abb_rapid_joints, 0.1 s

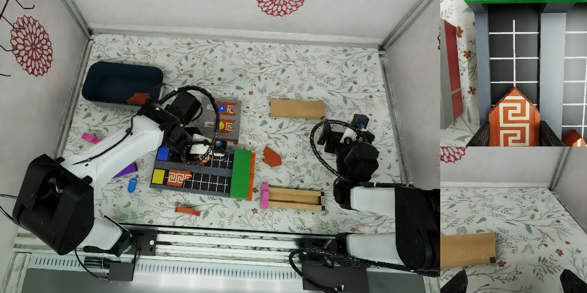R joints -2 92 13 59 8 -2, 365 -335 93, 94 -15 -30, -13 -99 7, 92. L joints -29 96 63 -49 18 63, 251 105 79, -3 -33 -94, -100 8 0, 46. Camera 25 37 800, 34 0 -94, 5 -100 2
T_ROB_R: MoveAbsJ [-1.7,92.0,13.5,58.7,7.5,-1.7], vmax, fine, tool0;
T_ROB_R: g_MoveTo 92.4;
T_ROB_L: MoveAbsJ [-29.4,95.9,62.7,-48.6,17.6,63.3], vmax, fine, tool0;
T_ROB_L: g_MoveTo 45.7;

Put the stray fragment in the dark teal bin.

T_ROB_L: MoveAbsJ [-29.0,94.8,63.8,-50.5,18.1,63.0], vmax, fine, tool0;
T_ROB_L: g_MoveTo 30.3;
